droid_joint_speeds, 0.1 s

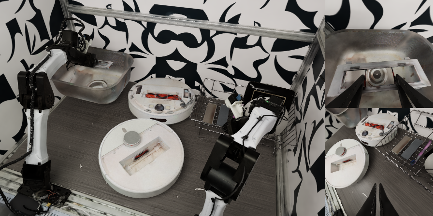R joints -20 94 86 -69 -44 -54, 355 -306 216, 39 60 -70, 68 -70 -22, 5. L joints 14 128 125 -37 10 8, 605 409 206, 75 -2 -67, -1 -100 2, 64. Camera -285 -271 892, 68 23 -69, 31 -95 0

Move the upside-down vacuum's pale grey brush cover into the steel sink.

[-0.02, 0.01, 0.03, -0.08, -0.01, -0.05, 0.95, 0.00, 0.25, 0.10, 0.10, 0.00, 0.00, 0.44]
